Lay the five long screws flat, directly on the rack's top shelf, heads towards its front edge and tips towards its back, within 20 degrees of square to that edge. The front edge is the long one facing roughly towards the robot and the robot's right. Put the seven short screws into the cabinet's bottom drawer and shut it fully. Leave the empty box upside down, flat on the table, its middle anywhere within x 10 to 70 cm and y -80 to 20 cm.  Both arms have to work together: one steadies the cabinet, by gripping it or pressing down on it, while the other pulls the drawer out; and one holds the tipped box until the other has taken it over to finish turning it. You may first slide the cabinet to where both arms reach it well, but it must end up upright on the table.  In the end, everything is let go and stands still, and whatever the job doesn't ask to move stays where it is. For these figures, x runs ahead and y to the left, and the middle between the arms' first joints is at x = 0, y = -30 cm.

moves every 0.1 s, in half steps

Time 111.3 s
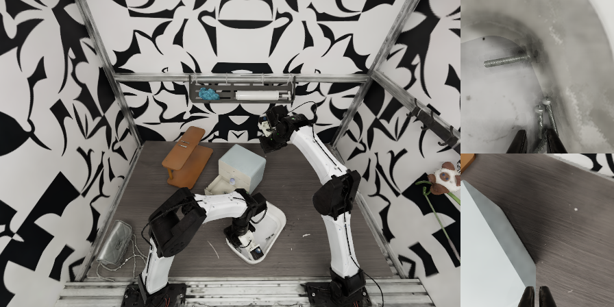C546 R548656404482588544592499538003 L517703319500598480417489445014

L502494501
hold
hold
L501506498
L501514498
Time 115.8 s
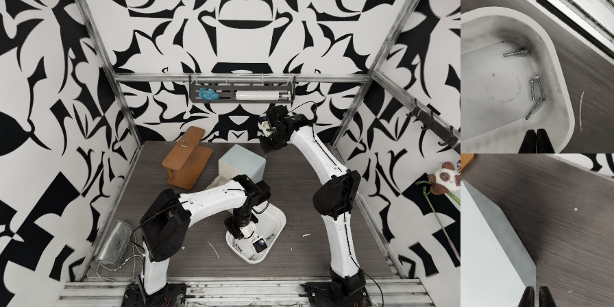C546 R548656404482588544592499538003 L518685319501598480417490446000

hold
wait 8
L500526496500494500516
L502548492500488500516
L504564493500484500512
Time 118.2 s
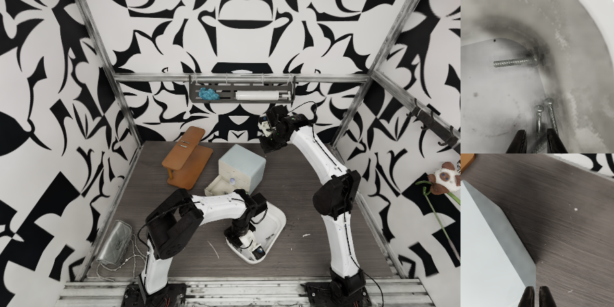C546 R548656404482588544592499538003 L518702318502598482421490440015

L503504495
hold
L502508497
L502514497
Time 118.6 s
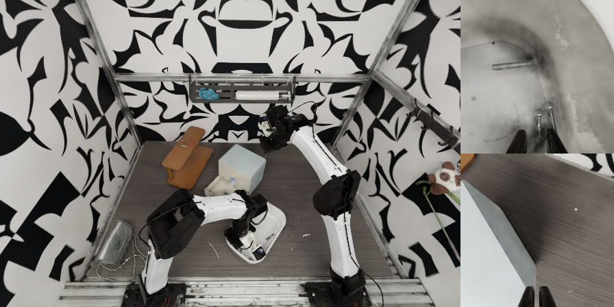C546 R548656404482588544592499538003 L518703317502598481421490439015

L501518498
L502518501
L503512502
L503510502
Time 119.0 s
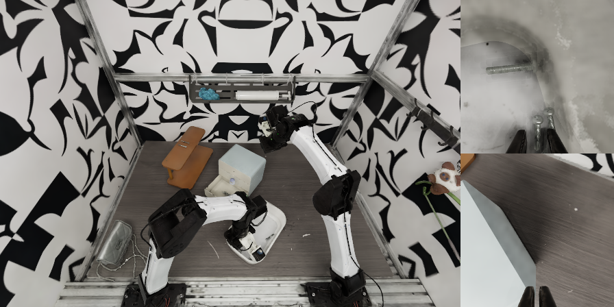C546 R548656404482588544592499538003 L518705317501598481421489439015

L503510502
L503510502
L503510502
L503508502
L503508502
L503508502
L503508502
L503508502
L503510502499500497485
L503510502499500497485
L498508499
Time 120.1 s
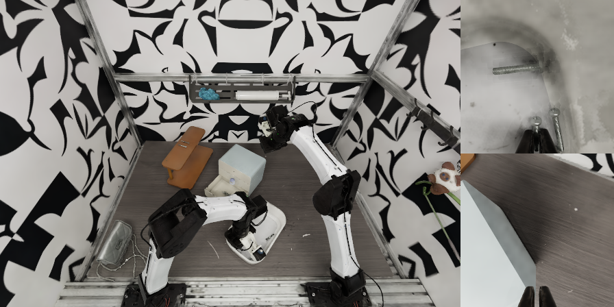C546 R548656404482588544592499538003 L519705318503598481421490439003

L497508498
L497500498
L497492498
L497466498
L497442498
L498410499
L502384501
L499382502
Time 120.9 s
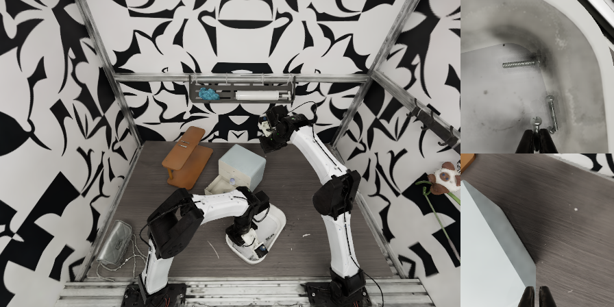C546 R548656404482588544592499538003 L520697318502598480421489439003

L493392496
L488424493
L486450492
L488462493
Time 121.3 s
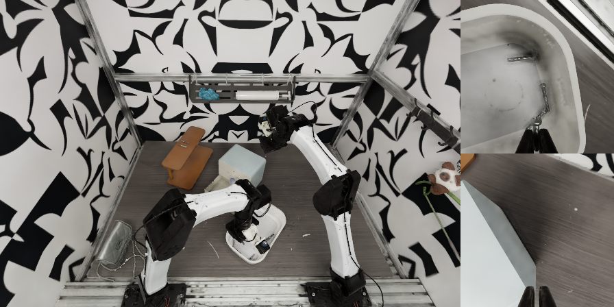C546 R548656404482588544592499538003 L519690318501598479422488439003

L494464499
L497466501
L499466502503502495497
L499468502503502495497
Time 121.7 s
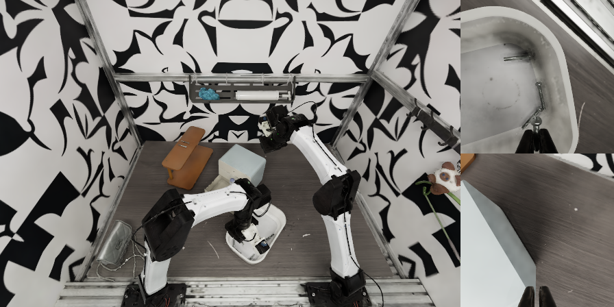C546 R548656404482588544592499538003 L519688317501598479422488439003

L501476503
L499490502
hold
hold
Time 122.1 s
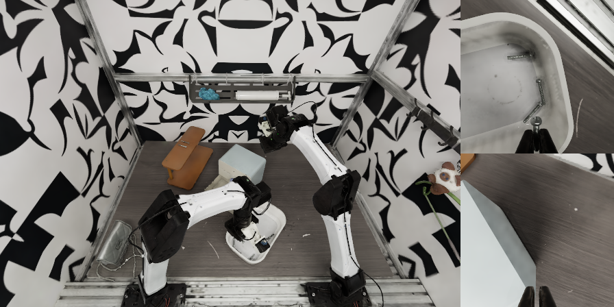C546 R548656404482588544592499538003 L519685317502598480421490439003

hold
hold
hold
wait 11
L505484544506492494497
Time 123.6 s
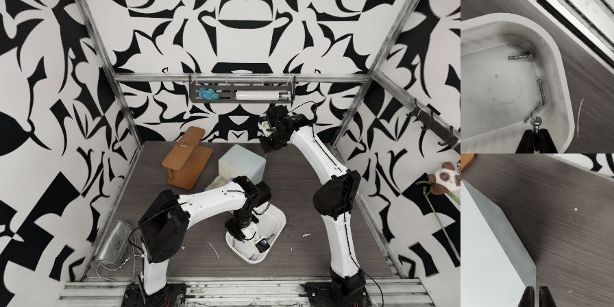C546 R548656404482588544592499538003 L519685318503598480421490440003

L512466588510484487497
L512462643516474479497
L506470674521470475497
L488490678522472478497
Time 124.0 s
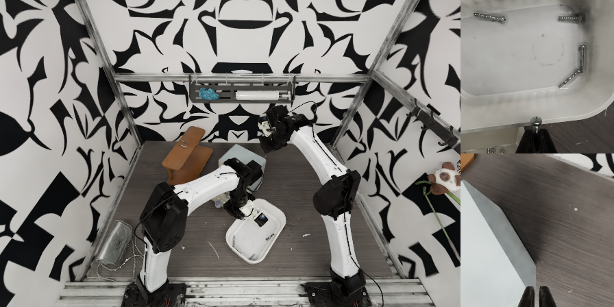C546 R548656404482588544592499538003 L519680339515598490431503428003

L480504678524474479497
L479520656524478482497
L479530640526482483497
L495548592519492488497
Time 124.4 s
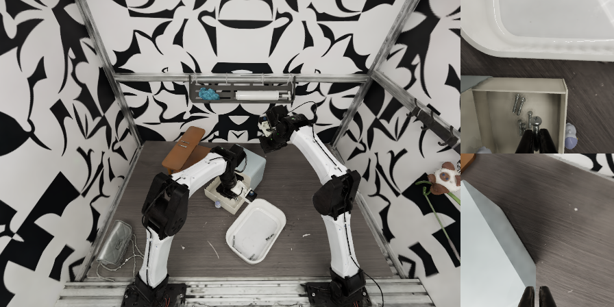C546 R548656404482588544592499538003 L513684362523597502442515420003

L508566558514498492497
L515576530507502495497
L518576522505502496497
L518558522505502496497
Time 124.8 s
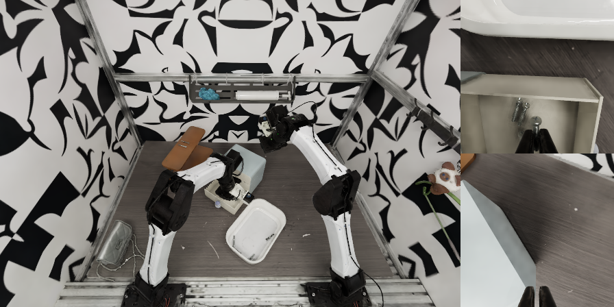C546 R548656404482588544592499538003 L513696365523597503443516420003

L517544523507500495497
L515526518507500495514
L511516513505500496512
L508510509504500498509
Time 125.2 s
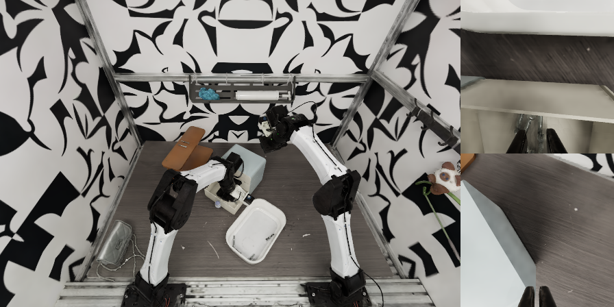C546 R548656404482588544592499538003 L514699367525597505443519420014

L507508508
L504496505
L502484501
L501464498
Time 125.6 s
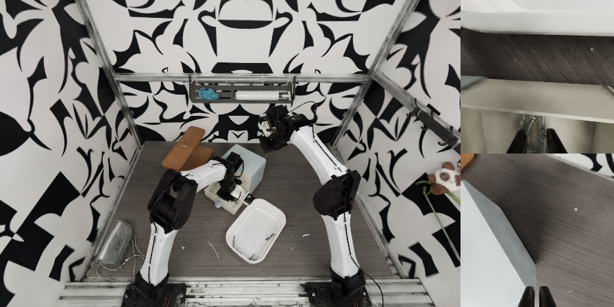C546 R548656404482588544592499538003 L514699367525597505443519420014

L500442500
L500416500
L499396497
L528398475500474493500
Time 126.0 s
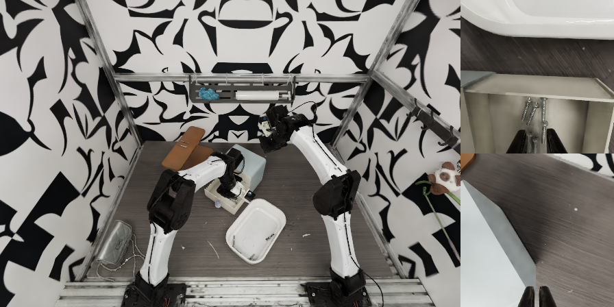C546 R548656404482588544592499538003 L514692367525597504444518419014

L559406453493448489500
L592436421481418485500
L611460404474396481500
L608478396467380477500
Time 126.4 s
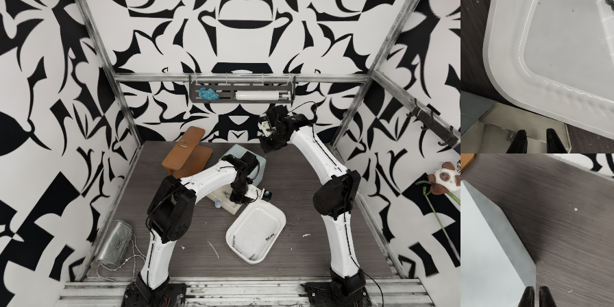C546 R548656404482588544592499538003 L528686353527596503472511405014

L601486397464370475500
L594484404463368472500
L591478410464370470500
L578472429470388471500
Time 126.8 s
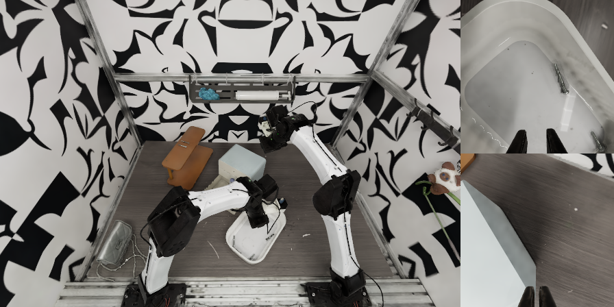C546 R548656404482588544592499538003 L541690332532595500527491404014

L564466449476406474500
L544464484487434479500
L527464506496456484500
L516466516503474488500
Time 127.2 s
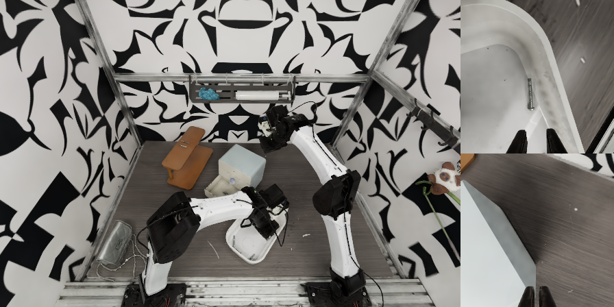C546 R548656404482588544592499538003 L546689326536593501553480418014

L512468516506484490500
L510468515508490491500
L510468515509492492500
L508472514509494492500
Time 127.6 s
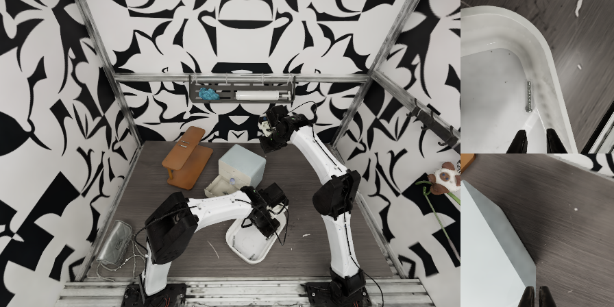C546 R548656404482588544592499538003 L547687327539592503557479420014

L506482510507496495500
L503494506
hold
L498506499
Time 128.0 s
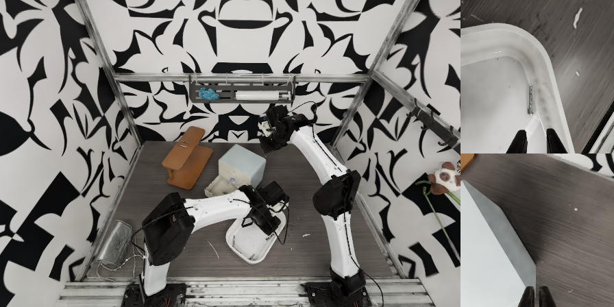C546 R548656404482588544592499538003 L548685328541591506558480421014

L499504497
L499504497
L499504497
L498504499
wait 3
L500526496
L500548493
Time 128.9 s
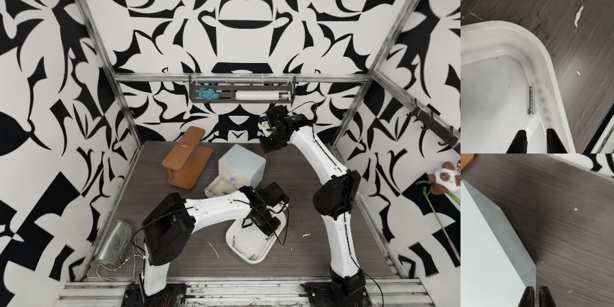C546 R548656404482588544592499538003 L548687327540591506558480421014

L501566491
L508570493
L514568499
L515568502
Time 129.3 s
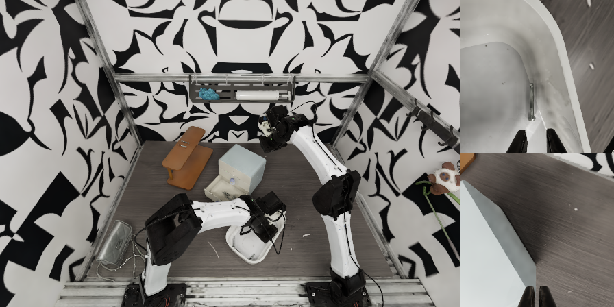C546 R548656404482588544592499538003 L547696325539592505557480420014

L513558505
L512548507
L510536506
L509532505
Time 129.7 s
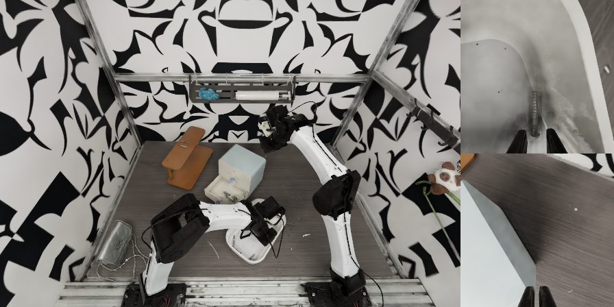C546 R548656404482588544592499538003 L548702326540591506557480420014

L505528503
L503526502
L502522501
L502520501
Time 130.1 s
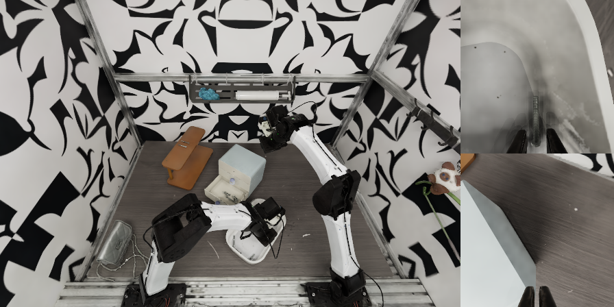C546 R548656404482588544592499538003 L548703326541591507557480420014

L500520500
L500518500
L498518499
L498516499
